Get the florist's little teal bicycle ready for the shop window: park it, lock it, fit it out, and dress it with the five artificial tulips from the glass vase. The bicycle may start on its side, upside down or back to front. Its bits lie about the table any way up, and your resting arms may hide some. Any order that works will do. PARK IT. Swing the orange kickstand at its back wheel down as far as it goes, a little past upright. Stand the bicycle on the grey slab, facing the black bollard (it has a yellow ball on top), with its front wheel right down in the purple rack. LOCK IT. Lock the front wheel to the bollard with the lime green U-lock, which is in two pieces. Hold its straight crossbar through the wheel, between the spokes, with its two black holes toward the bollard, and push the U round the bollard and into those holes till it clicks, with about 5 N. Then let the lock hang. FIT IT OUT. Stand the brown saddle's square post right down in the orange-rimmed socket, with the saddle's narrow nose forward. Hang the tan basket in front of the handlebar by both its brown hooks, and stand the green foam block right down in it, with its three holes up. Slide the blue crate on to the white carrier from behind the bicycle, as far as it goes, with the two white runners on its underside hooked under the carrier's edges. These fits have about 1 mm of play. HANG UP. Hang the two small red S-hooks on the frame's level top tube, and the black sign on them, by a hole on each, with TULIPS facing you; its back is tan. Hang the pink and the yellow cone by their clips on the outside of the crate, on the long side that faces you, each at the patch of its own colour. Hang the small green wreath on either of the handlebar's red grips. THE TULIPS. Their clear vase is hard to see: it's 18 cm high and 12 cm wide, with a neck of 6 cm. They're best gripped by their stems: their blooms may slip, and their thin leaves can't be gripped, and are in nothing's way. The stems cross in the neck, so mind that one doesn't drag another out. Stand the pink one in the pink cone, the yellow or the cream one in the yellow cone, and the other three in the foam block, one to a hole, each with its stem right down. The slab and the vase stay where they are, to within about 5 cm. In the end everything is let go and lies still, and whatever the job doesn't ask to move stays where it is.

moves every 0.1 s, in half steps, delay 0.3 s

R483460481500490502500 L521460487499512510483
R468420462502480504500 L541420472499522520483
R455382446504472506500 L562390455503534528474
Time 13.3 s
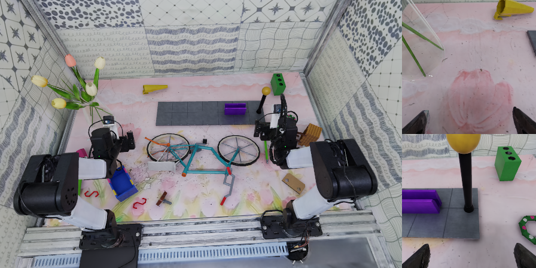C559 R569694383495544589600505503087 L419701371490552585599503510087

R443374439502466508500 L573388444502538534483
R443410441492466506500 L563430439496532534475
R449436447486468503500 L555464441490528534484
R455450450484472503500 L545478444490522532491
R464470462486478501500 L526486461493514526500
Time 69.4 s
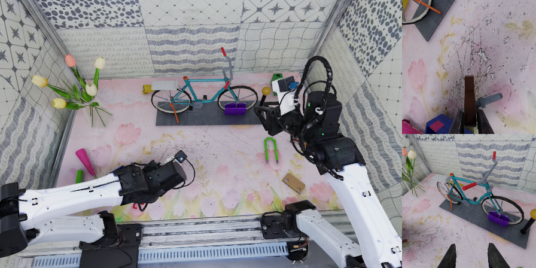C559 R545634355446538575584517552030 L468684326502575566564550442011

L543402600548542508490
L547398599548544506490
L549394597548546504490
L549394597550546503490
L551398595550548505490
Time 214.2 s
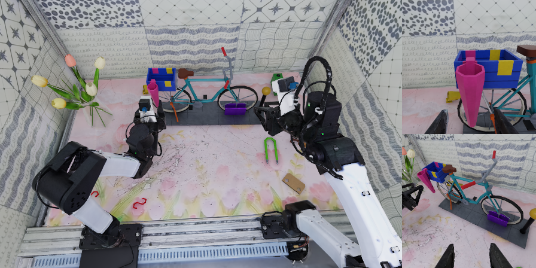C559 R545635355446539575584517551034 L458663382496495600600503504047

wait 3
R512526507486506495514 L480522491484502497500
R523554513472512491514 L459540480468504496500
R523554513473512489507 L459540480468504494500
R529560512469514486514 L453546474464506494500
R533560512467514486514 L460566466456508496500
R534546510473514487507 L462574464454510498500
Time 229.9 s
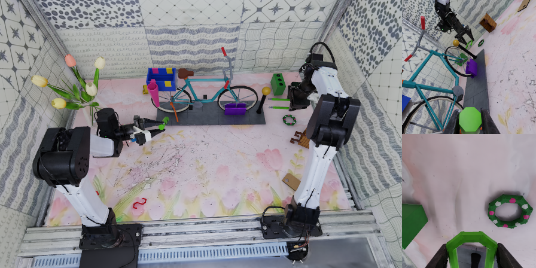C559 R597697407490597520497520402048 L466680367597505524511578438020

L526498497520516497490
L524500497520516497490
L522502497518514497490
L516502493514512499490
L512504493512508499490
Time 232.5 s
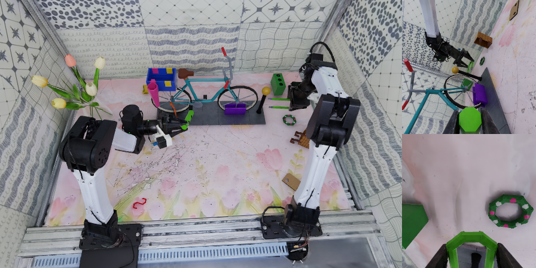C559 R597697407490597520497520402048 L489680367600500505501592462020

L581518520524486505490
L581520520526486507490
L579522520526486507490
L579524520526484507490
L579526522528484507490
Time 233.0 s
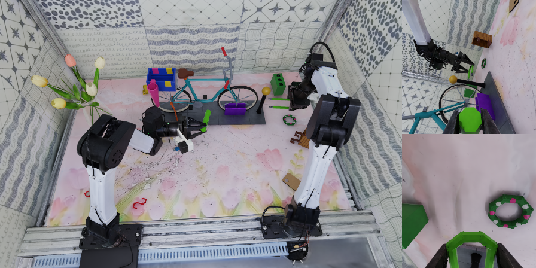C559 R597697407490597520497520402048 L506683367600502506499597475020

L579526522528484507490
L579526526528482507490
L579526530528482507490
L576526532528482507490
L576526538528482507490
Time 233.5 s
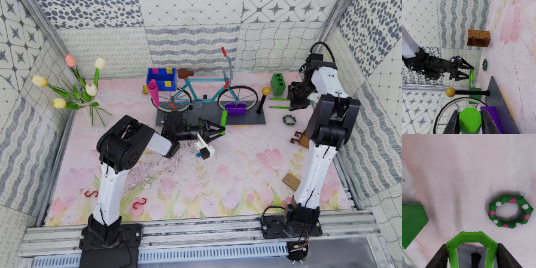C559 R597697407490597520497520402048 L524689367600505508496599491020

L576526540526482507490
L570524542524482507490
L548518537518484507490
L536516534514486507490
L530512536512486505490
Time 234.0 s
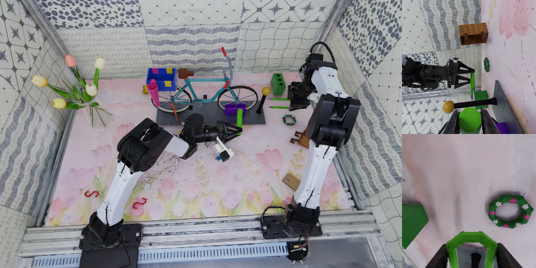C559 R597697407490597520497520402048 L541694370599506514492599508020

L530510536512488503490
L529510529510488503490
L525510523508490504490
L521506521508492502490
L519502521506492502490
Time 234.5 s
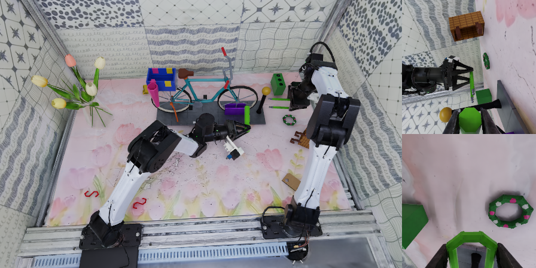C559 R597697407490597520497520402048 L549697375598508520489598516020

L517502519506492502490
L517504519506492502490
L517504517506492500490
L511504515504494500490
L505502510
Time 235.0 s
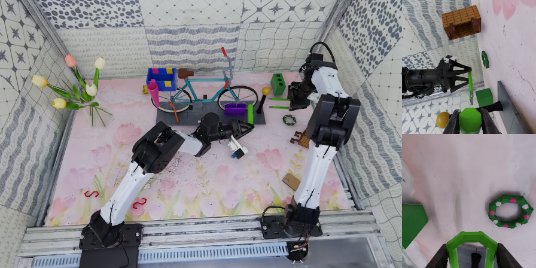C559 R597697407490597520497520402048 L552698377597509522487597520020

L503498510
L501494510
L501494510
L501494510
L502494508
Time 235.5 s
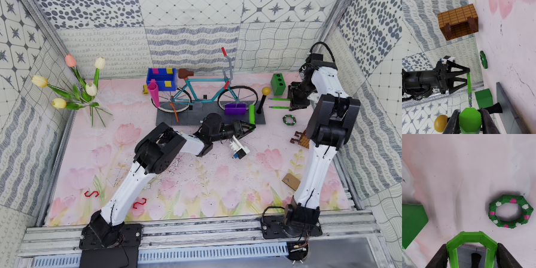C559 R597697407490597520497520402048 L554699378597509523486597521020

L502496506
hold
hold
hold
hold
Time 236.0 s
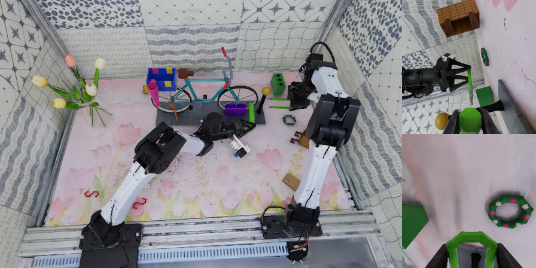C559 R597697407490597520497520402048 L554698379597509525486597522020

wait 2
R494500500500500504490 L502498504
R488498501500498508490 L503496510
R482498501499498510490 L503494514500498500490
R476496503501496512490 L501498518
R472496501501498510490 L499500524
R468496500502498508490 L496502530
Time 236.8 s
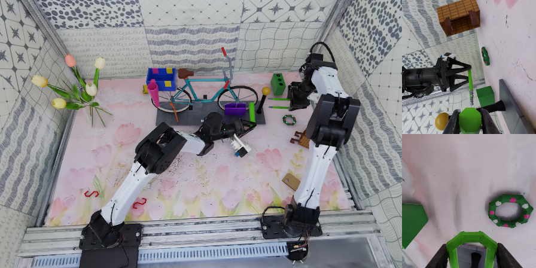C559 R597697407489597520497520402048 L555698380597508525486596522020

R464496498500500506490 L494502532
R458494498500498506490 L492504532
R458492498 L488502537
R460492496 L486500543
R462490494 L481498553498494502490
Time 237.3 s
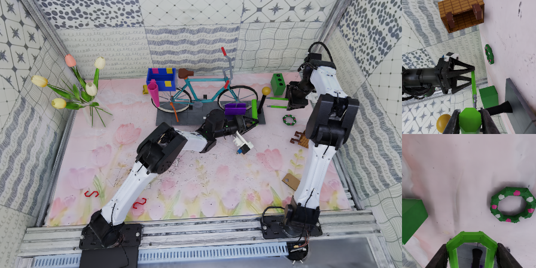C559 R594697407487597520496520402048 L557696382597507524487596523020

R462490494 L477496561498490502490
R462488494 L472494569500488502490
R464484494 L468492572500486502490
R472482497 L466494570500484502490
R480478497506500502490 L462494574500482500490
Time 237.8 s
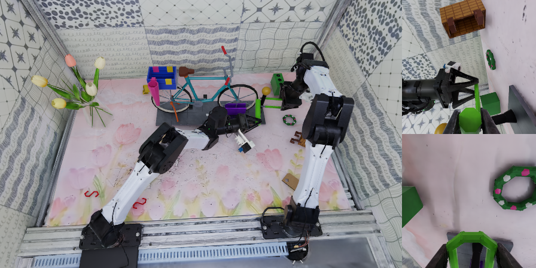C559 R588697407485597518497518402048 L560696383598508519488597523020

R484476499508500502490 L462490580500478500490
R484474499506500502490 L462488586500476500490
R486470501508500502490 L460488586498474502490
R484468501508500502490 L457486590498472500490
R484468501508500502490 L455486592498470500490
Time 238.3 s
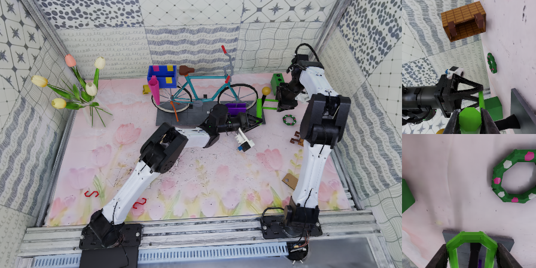C559 R584699407484597517496516401048 L561696383599508514489596524020

R486468501508500502490 L453484596500470500490
R488468501508498502490 L453484598500468500490
R488468501508498500490 L451484598500468500490
R490468501508498500490 L449484598500466500490
R490468501508498500490 L447484597500466500490
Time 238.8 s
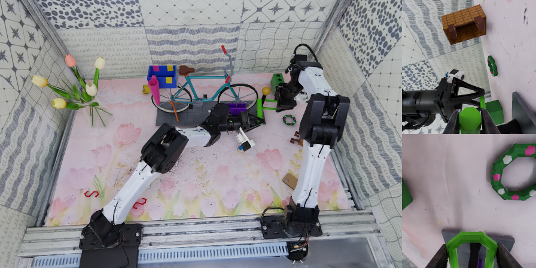C559 R584699407484597517496516401048 L563697383599508511490597524020

R492470502508500500490 L447484597500466500490
R494478500506500502490 L447484597500466500490
R498492500 L447484597500466500490
L447484597500466500490
L447484597500466500490
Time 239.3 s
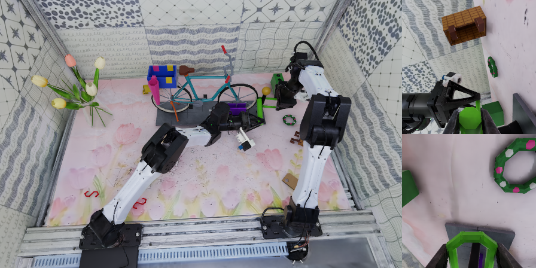C559 R583696407485597519496519402048 L563697383599508510490597524020

L447484597500464500490
L447484597500464500490
L447484597500464500490
L447484597500464500490
L447484597500464500490
L447484597500464500490
R496498500 L447484597500464500490
L447484597500464500490
R500500500 L500500500500500500490
hold
L496500506
L493500512
L491500512
L493500512
L493500512
L493500510
L496500508
L496500506
L496500506
L496500506
R504504500 L496500504
R506508502 L496500502
R512510501 L496500500
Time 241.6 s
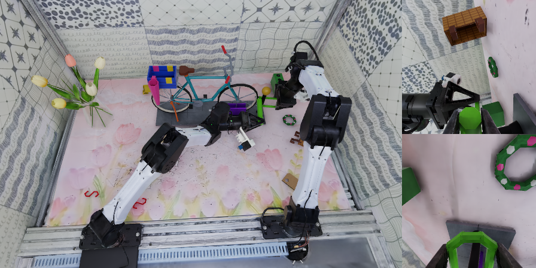C559 R582695407484597520496520402048 L563696383599508509490597524020

R516512503 L498500498
R522512501 L498500496
R528512501 L496500496
R536514502498500494490 L496500492
R540514500498500492490 L497502490
R534514502498500492490 L495502488
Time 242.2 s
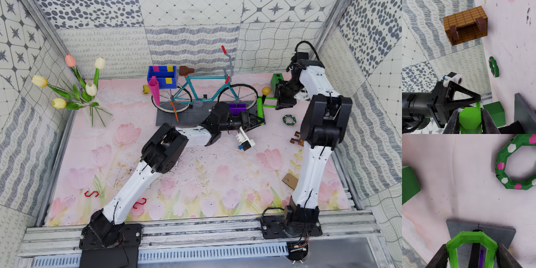C559 R582695407482596520496520402048 L563696383599508509490596524020

R530514504498502492490 L493502488496498504490
R528514503499502490490 L493502486494498504490
R530514504499504490490 L493504484492498506490
R532516506499504488490 L493504482492498506490
R534516508499504488490 L493502482492498506490
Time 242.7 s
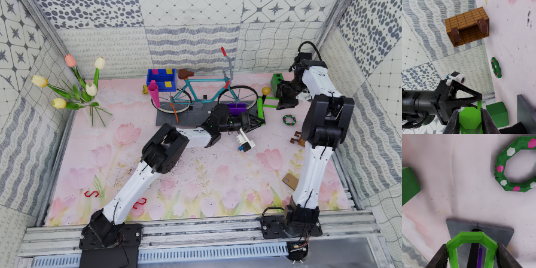C559 R583695406479596520497520402048 L563696382599506510492596527020

R532514508499504488490 L489504483490496505490
R520514505498502492490 L489498483490496505490
R502516504 L489484483494496502490
R490520499 L489462485500496498490
R490518497 L489446487502496494490
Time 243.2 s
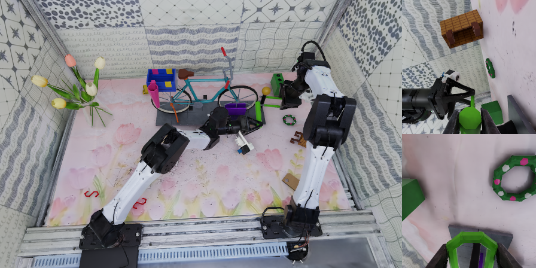C559 R588695407483596521495521402048 L561700380599509512489596525020

R490508499 L489442487504498492490
R490500499 L489442487504498492490
R490498499 L489442487507496490490
R494498500 L487444487505496490490
L487444489507496490490
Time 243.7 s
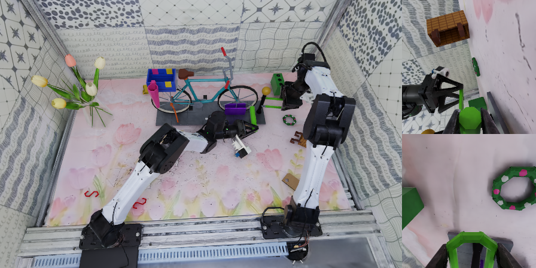C559 R589697407485597520495519402048 L558705379598513517483597520020

L487446487504496492490
L487446489504496492490
L489446489504498492490
L493446490504500492490
L495446490504500492490
